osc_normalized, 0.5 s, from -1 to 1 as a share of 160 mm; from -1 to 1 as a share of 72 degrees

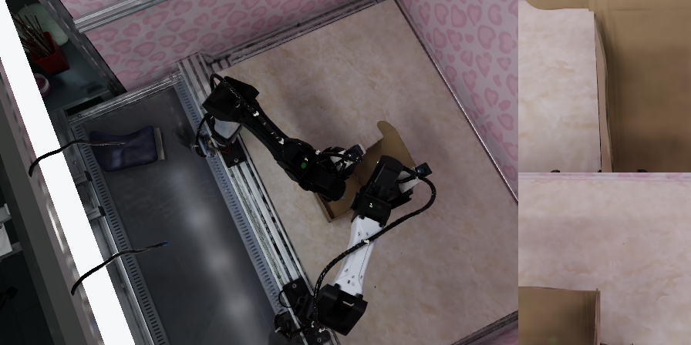R 386 -86 213, 78 -1 -63, 0 -100 2, 31. L 298 47 152, 88 10 -46, 8 -100 -5, 39. Camera -79 -133 1386, 9 20 -98, 91 -42 0

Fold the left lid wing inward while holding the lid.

[-0.135, -0.007, 0.154, -0.002, 0.002, -0.004, 0.13, 0.220, 0.024, -0.126, 0.002, 0.001, 0.000, 0.33]
